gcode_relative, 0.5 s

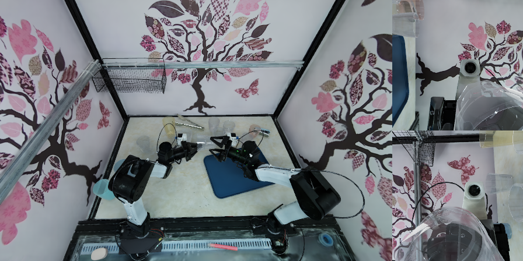R 327 -31 223, 50 87 -2, -3 -1 -100, 90. L 339 33 193, 35 -94 3, 3 4 100, 8. Camera -132 69 878, 64 -2 -76, -3 -100 1

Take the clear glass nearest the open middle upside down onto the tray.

T1 G91 G1 X0.8 Y-0.1 Z-0.7 A0.1 B0.3 C-0.1 S86.4
T2 G91 G1 X0.0 Y0.0 Z0.0 A0.0 B0.0 C0.0 S0.0
